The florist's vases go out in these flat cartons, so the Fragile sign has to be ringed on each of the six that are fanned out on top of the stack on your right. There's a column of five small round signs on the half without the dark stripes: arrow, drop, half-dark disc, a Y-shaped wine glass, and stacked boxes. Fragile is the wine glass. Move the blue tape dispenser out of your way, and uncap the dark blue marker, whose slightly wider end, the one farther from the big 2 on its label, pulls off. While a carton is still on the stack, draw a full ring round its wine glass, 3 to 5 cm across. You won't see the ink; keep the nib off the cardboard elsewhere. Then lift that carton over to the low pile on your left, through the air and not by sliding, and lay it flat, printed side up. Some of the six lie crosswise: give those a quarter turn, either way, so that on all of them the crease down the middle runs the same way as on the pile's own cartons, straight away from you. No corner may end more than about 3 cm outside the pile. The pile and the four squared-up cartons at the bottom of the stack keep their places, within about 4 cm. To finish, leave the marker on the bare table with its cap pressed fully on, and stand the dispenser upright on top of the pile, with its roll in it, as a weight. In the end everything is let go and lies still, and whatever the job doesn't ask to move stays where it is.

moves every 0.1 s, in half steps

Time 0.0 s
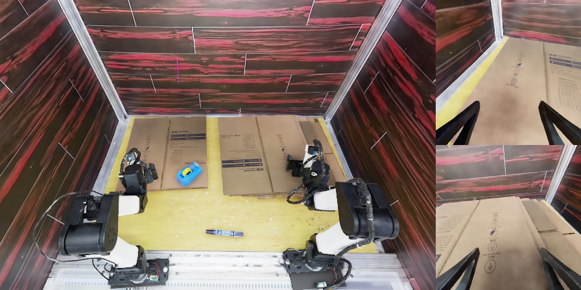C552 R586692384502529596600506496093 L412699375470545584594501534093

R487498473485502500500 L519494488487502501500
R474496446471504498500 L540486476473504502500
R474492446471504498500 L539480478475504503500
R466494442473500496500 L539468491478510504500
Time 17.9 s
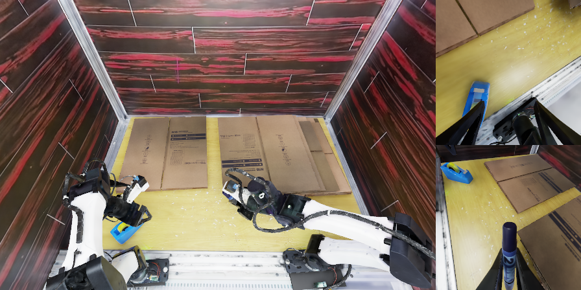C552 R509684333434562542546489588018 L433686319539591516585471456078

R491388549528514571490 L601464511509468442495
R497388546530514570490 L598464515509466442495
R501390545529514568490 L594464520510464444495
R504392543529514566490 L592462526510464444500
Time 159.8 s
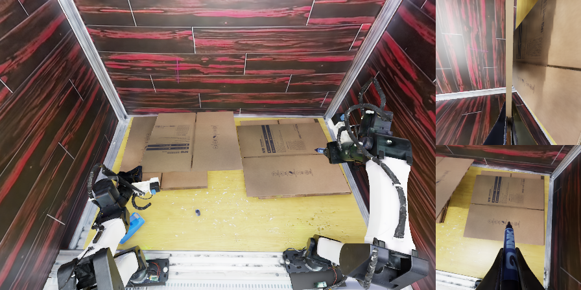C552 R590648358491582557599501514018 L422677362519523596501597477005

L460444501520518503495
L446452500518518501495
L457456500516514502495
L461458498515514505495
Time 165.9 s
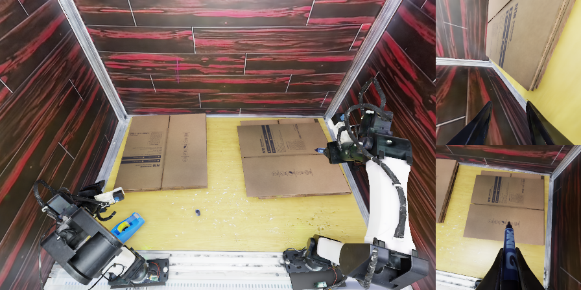C552 R590648358491582557599501514018 L385693351503548588520586453054

L535476497488502487505
L568492497481500475505
L567500495480498476500
L573510499477496475500
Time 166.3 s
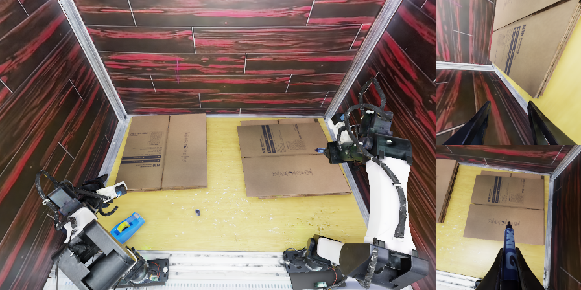C552 R590648358491582557599501514018 L393686352508549587524584451058

L573526499473490470500
L587534502470490467500
L561536495473488474500
L559542491471486475500
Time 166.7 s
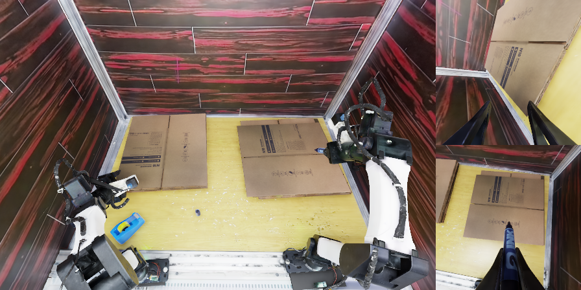C552 R590648358491582557599501514018 L405684355514554583535576445058

L565546491468486474500
L582544495467488470500
L559542491471488477500
L553542492471484477500
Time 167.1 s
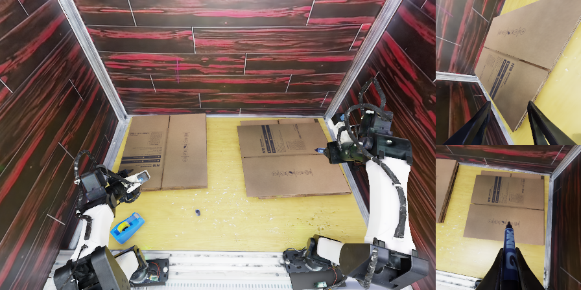C552 R590648358491582557599501514018 L418686356520559578545565439058

L558540494470484478500
L577536497471486475500
L554530496476488484500
L548524500476486484500
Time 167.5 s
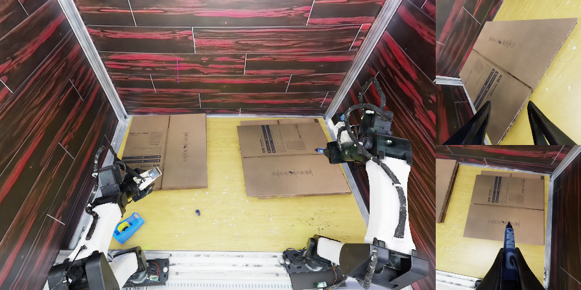C552 R590648358491582557599501514018 L430688357526564572554552434058

L553522504476486484500
L570518509475486480500
L550520506479488485500
L546522507479486485500
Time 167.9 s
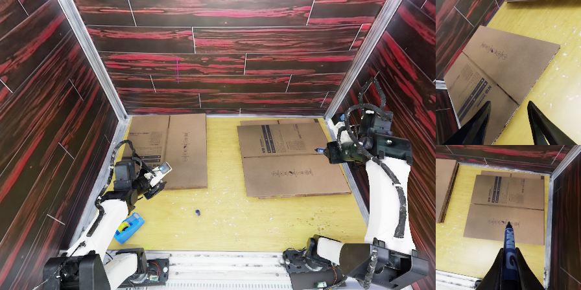C552 R590648358491582557599501514018 L441688358532567567561540431058

L553522509476486484500
L572522514476488482500
L552518512481490486500
L548518513481488486500
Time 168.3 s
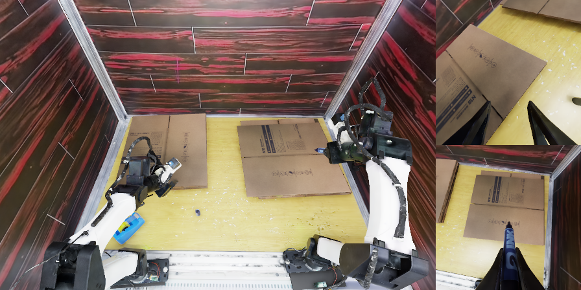C552 R590648358491582557599501514018 L452689358538570561567524430058

L554514517483488485500
L574512522482488481500
L557512518487492488500
L553510520488488486496
